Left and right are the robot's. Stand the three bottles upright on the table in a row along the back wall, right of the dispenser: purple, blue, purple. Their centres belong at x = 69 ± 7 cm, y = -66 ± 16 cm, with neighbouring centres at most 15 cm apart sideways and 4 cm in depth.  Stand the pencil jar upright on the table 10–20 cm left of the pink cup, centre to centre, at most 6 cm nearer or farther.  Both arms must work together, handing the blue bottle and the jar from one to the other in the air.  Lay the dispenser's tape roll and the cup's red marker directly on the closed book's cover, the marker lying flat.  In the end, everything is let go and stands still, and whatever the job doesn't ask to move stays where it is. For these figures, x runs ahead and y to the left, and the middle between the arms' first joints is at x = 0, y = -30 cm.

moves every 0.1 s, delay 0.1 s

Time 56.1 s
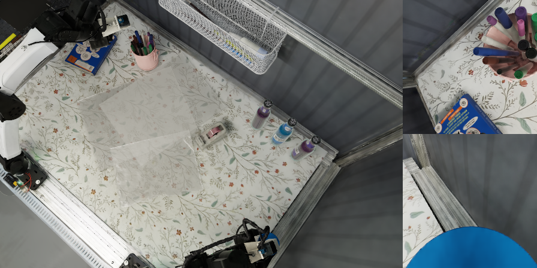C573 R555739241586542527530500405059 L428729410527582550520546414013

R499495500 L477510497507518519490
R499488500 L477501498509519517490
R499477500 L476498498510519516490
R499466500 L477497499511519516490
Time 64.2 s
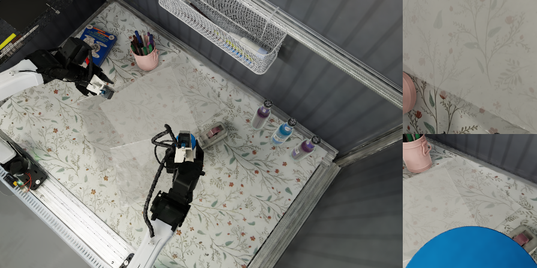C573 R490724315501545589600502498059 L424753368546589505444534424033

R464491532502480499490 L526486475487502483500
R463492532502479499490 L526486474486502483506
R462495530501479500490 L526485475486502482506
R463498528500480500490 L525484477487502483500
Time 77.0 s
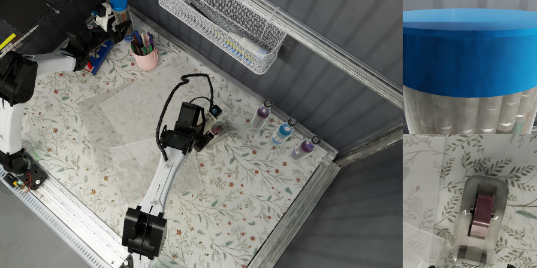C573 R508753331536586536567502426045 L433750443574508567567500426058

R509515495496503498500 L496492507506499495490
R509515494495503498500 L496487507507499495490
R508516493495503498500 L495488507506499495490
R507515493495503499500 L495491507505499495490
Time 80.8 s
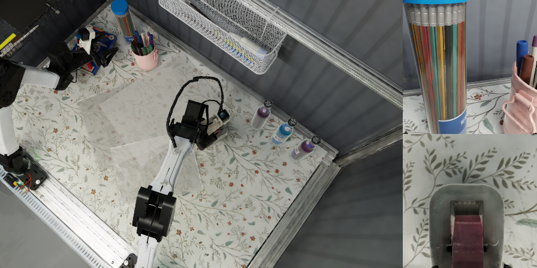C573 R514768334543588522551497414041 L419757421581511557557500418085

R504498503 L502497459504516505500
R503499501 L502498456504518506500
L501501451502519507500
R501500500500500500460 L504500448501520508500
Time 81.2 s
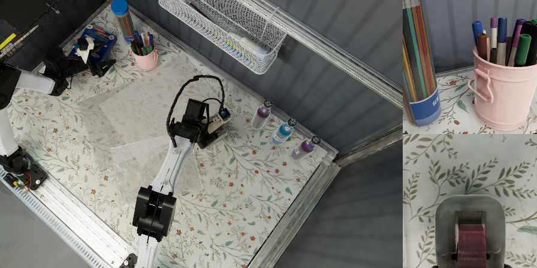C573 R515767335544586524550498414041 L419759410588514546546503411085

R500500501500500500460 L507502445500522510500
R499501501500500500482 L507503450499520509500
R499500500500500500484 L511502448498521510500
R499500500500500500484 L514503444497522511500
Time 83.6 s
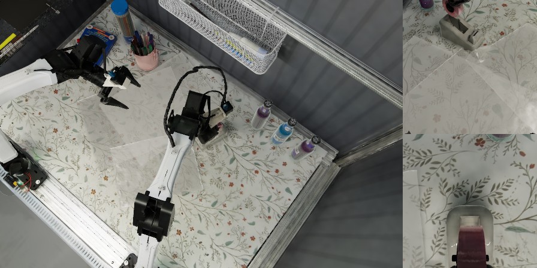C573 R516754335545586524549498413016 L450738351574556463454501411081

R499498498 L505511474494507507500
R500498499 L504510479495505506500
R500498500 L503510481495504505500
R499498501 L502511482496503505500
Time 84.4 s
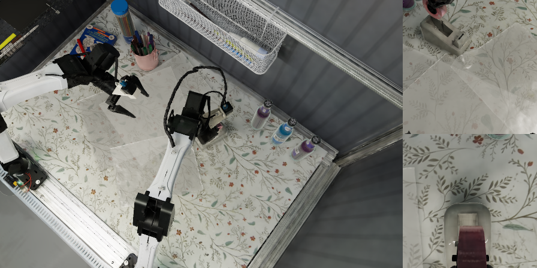C573 R516754335545586523549497413016 L455741344570559459450499414081

L499512486495502504500
L497511487495502504500
L496511487495502505500
L495511486495502505500
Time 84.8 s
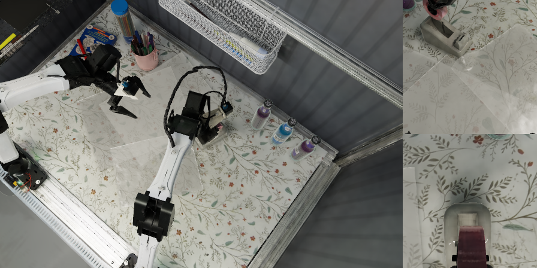C573 R516754335545586523550497413016 L456742344570559459450499413081

L495511486495502505500
L495510487495502505500
L495508491496502504500
L496505494497501502500
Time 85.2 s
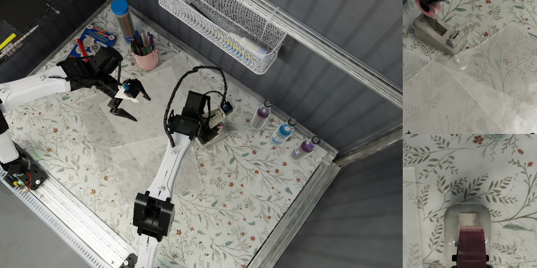C573 R516754335545586523550497413016 L456743342568559457449496414081

L497502496
L498500497
L500496499
L501495499
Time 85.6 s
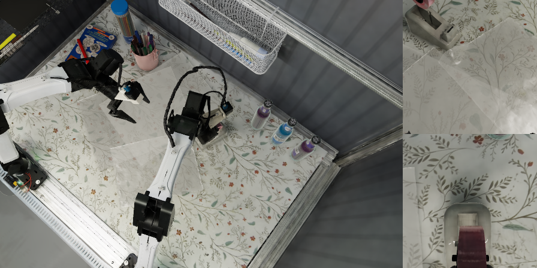C573 R516754335545586523550497413016 L455746341566560456449493414081

L501496499
L501496500
L501496500
L501497500
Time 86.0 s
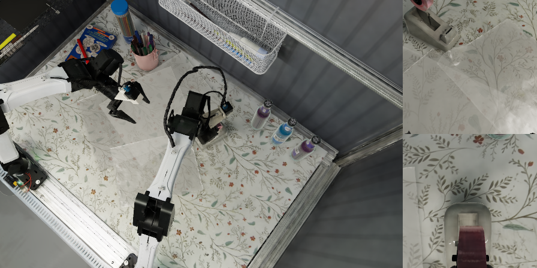C573 R516754335545586523550497413016 L455745341566560455449493415081

L501497501
L500497501
L500497501
L500497501
L501497501
L501497501
L500497501
L501497501
L500498501
R499499500503498503490 L501498501
R497499500505497507490 L500498501
R494497501509494512490 L500498501
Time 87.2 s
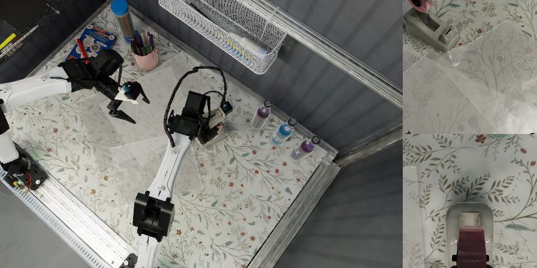C573 R515755335543587524551499414017 L455745340566560455448492415081

R494492503513492515490 L501498501
R491490504516491518490 L501498501
R487489507517489519490 L500498501
R482490510518488521490 L500498501
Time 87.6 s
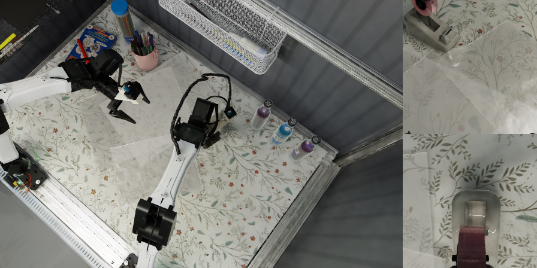C573 R514755333528590534554515417017 L455745340566560455448493415081

R479492511518487521490 L500498500
R477492510518487521490 L500498500
R475491510519487522490
R472488510520487522490
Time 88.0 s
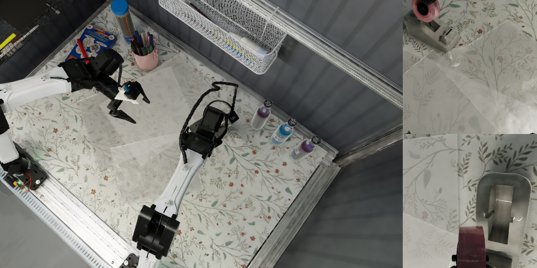C573 R510755334506587548555537425017 L455745340566559455448493415081

R471486511520487521490
R468485510520487521490
R466484511521488522490
R463483509521488523490
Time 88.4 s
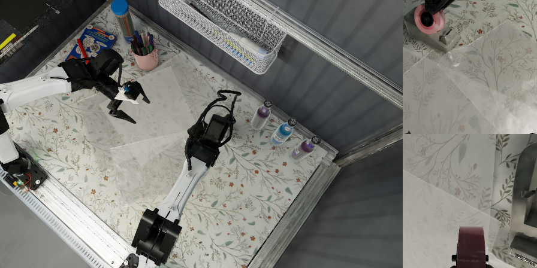C573 R503755334483578560552559438017 L455745340567559455448493415081

R461482509521488523490
R458480510521488523490
R456478510521488523490
R452477509521489523490
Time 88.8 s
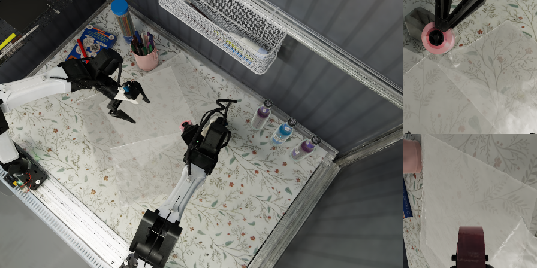C573 R492755335463562569542577453017 L455745340567559455448493415081

R451476509520489521490
R458476508517490517490
R464475509516491514490
R471476507515493512490
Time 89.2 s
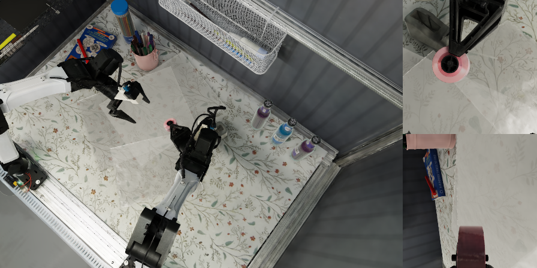C573 R480754336447544572529590466017 L455745341567559455448493415081

R473480505513493511490
R474482504511493510490
R478483504510494508490
R485486502508495506490
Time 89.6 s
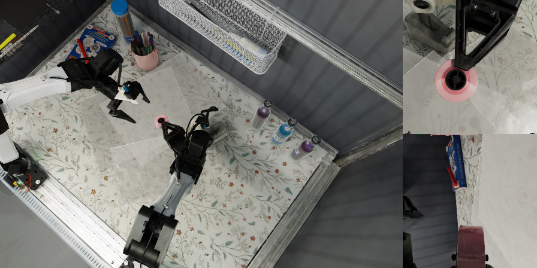C573 R473752337441532574521595476017 L455745341567559455448493415081

R487490501506496505490
R487492501505496505490
R485495500505496505490
R484496500505495505490
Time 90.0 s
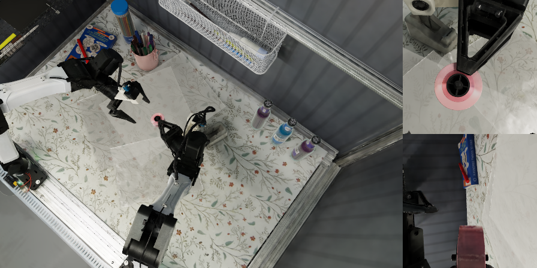C573 R470749337439526575518597481017 L455745341567559455448493415081

R484497500504495505490
R488497501504496504490
R491500500502496504490
R493503499501497503490
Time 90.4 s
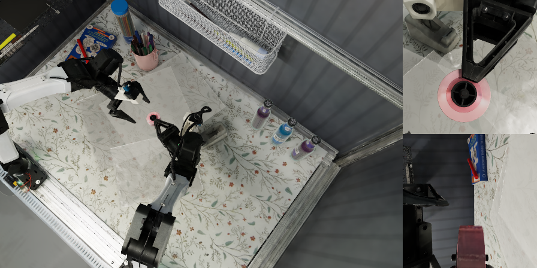C573 R467747338437521574515598485017 L455745341567559455448493415081

R494505499500497502490
R494506499500497502490
R495506499499497502490
R495507499499498502490
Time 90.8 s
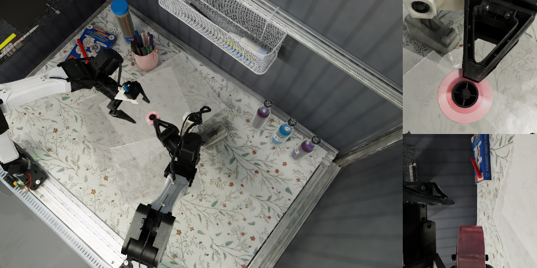C573 R467746338436520574515598487017 L455745341567559455448493415081

R497508500
R498508500
R499505500
hold
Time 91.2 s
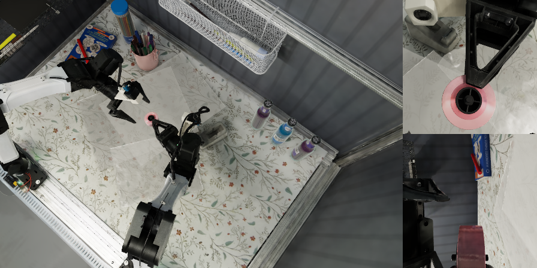C573 R465748338434519573513598486017 L455745341567559455448493415081

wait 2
L507506496
L513511493
L517515491500500501494
L519520491500500501494
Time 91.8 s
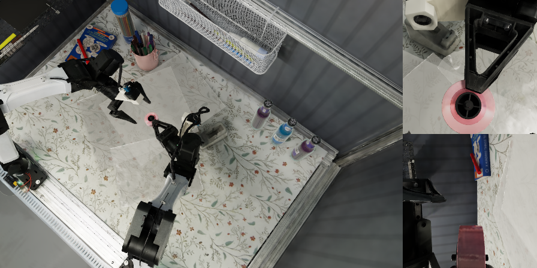C573 R465748338434519573513598486017 L456744339567559455448494415079

L517524495
L515527500500498503500
L513528501500497504500
L511527501500497504500
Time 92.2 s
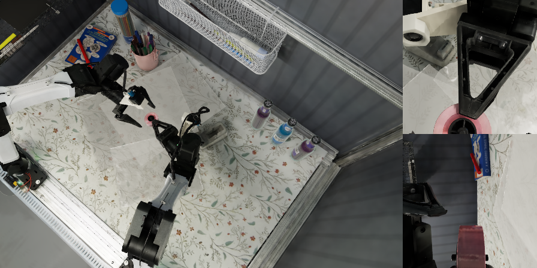C573 R465748338434519573513598486017 L460745336568557454446495416075

L511527500500498504500
L511528499500498504500
L510530499499498504500
L509527500499498504500
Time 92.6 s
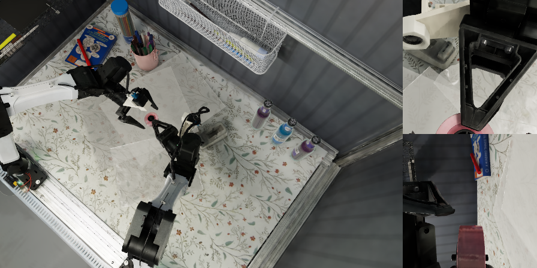C573 R465748337434519573513598486017 L463746335568557454447496416075

L506525501500498504500
L504525502500498505500
L504525502500498505500
L503524502499498505500
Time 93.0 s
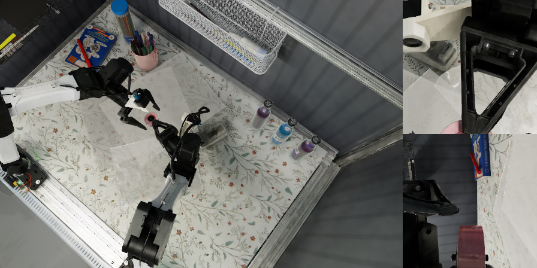C573 R465748337434519573513598486017 L464746335568557454447496415075

L503524502499498505500
L502521501499499504500
L501513501500499502460
L500506500500499501460
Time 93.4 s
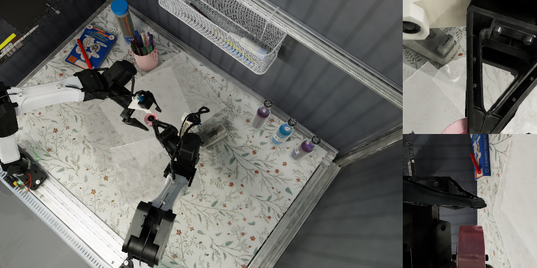C573 R465748337434519573513598486017 L465752336567559455448493415066

L499502500500500500460
L499501501501500500460
L500501501501500500460
L500501501501500500460
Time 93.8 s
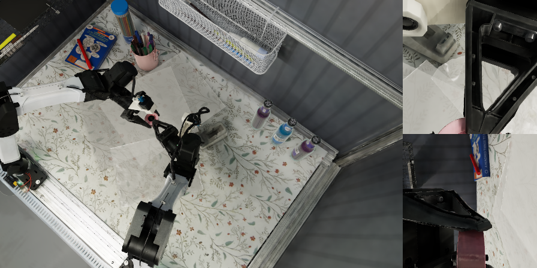C573 R466748338435520573513598486017 L465752335566559454448493415047

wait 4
R500499500500499500534
R500499500500499500534
R500499500500499500527
L499498498
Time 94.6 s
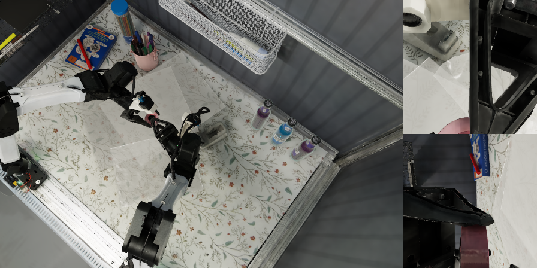C573 R465749337434520573513598485049 L465753336567560456449494414047

L500498497
R501498501 L499498497
R508496494 L493500506498498500490
R515495486 L487502514498495500490
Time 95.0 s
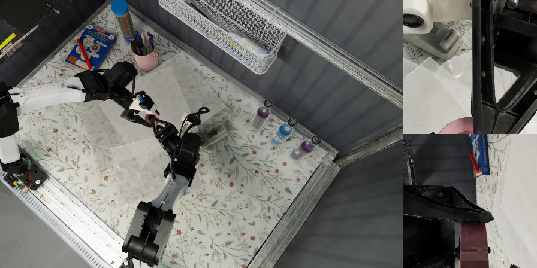C573 R465749337434520572513598485050 L465754336566561456449494414047

R523492475 L485502519498490500490
R529489467 L485496523499485499490
R526488465 L490487523501483498490
R523488464 L495479522502481496490
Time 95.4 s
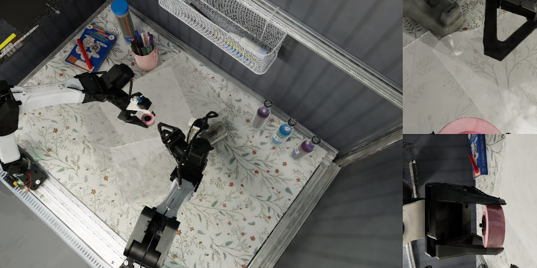C573 R473747332435520573513598485050 L459761339566563459456488411047

R521492462 L498477523503479496490
R517495465 L498480522502480497490
R515497468 L498483524502477498490
R510497471 L497485525502474498490
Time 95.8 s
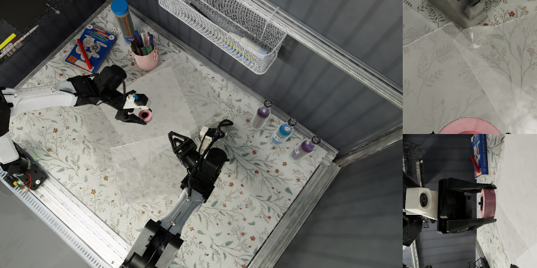C573 R482744323436519574514598486050 L458761343571564471471489405047

R504498478 L495485526501471498490
R499497485 L495484528502469498490
R497495491 L495482533502468497490
R497494494 L494482533502468497490
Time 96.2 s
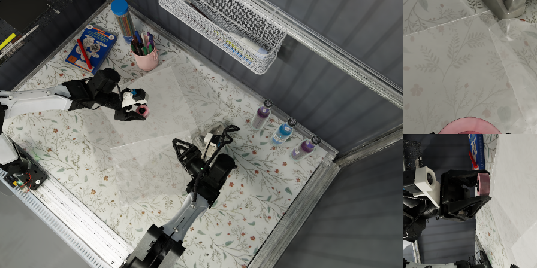C573 R484745318434520573513598485050 L454763349573567489496488401047

R498494495 L490482536502469497490
R499493495 L487483538502469498490
R499494496 L483482543503469497490
R500497497 L480483547503468497490
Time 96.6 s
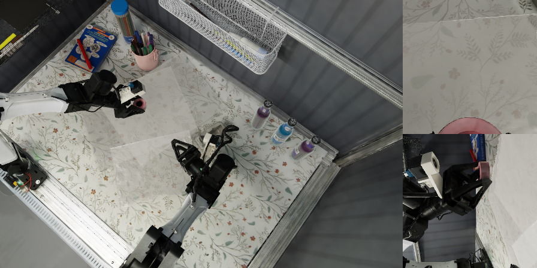C573 R484743317434519572513598486050 L451764357571570509522489403047

R500501498 L476483550503469497490
R500503499 L473483554503469497490
R500504499 L478482544503475497490
R500503499 L478482543503477497490
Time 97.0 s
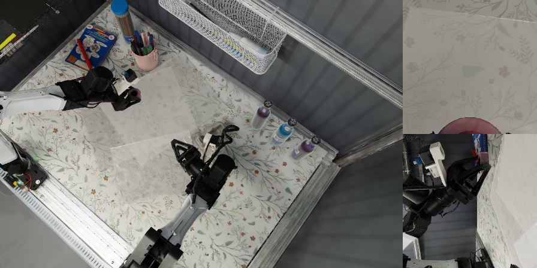C573 R484742317434519572514598487050 L445765369565571527546491412047

R500503500 L478483543503477497490
L478484543502478497490
L476484546503477498490
L476485548502477498490
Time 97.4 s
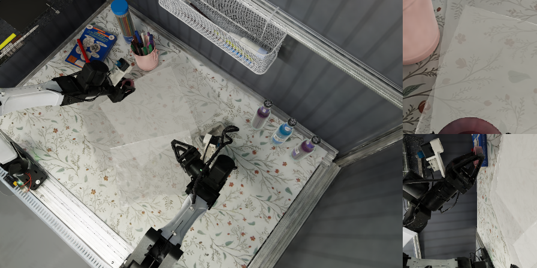C573 R484743317434519572513598486050 L438765380559571538562492422047

L476488546502478499490
L474493547501478500490
L472497546500477501490
L473496543500478501490
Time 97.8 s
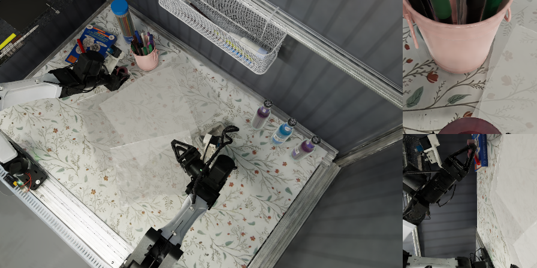C573 R484743317434519572513598486050 L431764392551571549575492434047

L472495544501478501490
L471495545501477501490
L472495543501478501490
L470496544501477502490
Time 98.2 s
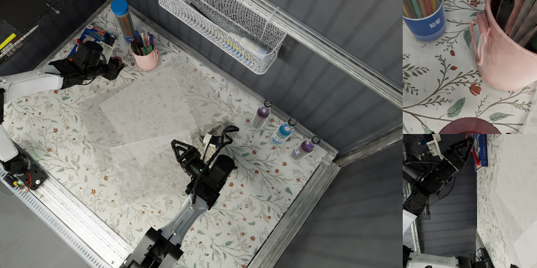C573 R484743317434519572513598486050 L424765404540572557585493448047

L468496544501477502490
L469496542501478502490
L467497543501477502490
L466497543500477502490
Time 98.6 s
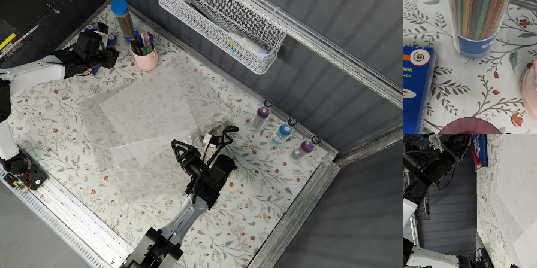C573 R484743317434519572513598487050 L417765416528573563593495464047

L467497541500477502490
L465500541500477502490
L465502537500478503490
L467504534500480503490
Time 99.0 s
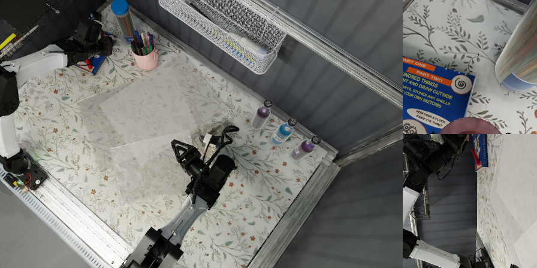C573 R484742317434519572513598487050 L410766429516573566598496482047

L473502524500484503490
L479506516501487502490
L483508511501490502490
L486509511502491501490
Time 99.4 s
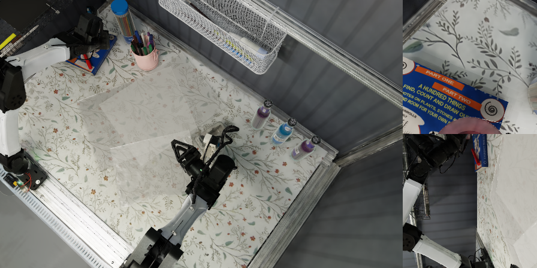C573 R484743317434519572513598486050 L404769435507574567600498493047

L486508512502492501490
L487502512503492500490
L489500512504493500490
L490499512504493500490
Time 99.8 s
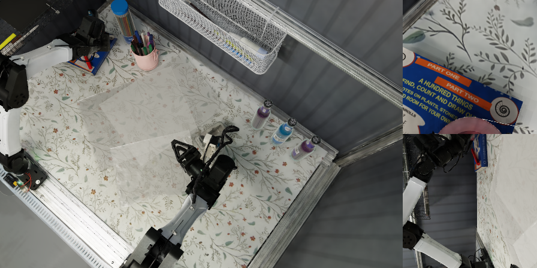C573 R484743317434519572513598486050 L403774435504576565600499495047

L491501511504494500490
L491504510504494500490
L491503509504494500490
L490502508503494500490
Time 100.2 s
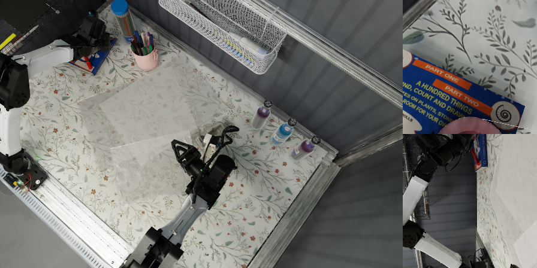C573 R484743317434519572513598486050 L403775436504575566600498495047

L489502507503494501490
L489502506502494501490
L489501506502494501490
L489501506502494501490
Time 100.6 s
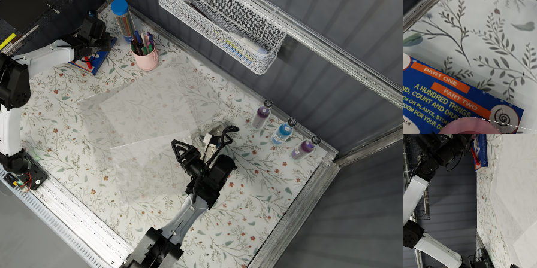C573 R484743317434519572513598486050 L403775437504574567600498496047

L489501506502495501490
L490500505502495501490
L493499504501497500490
L496499502
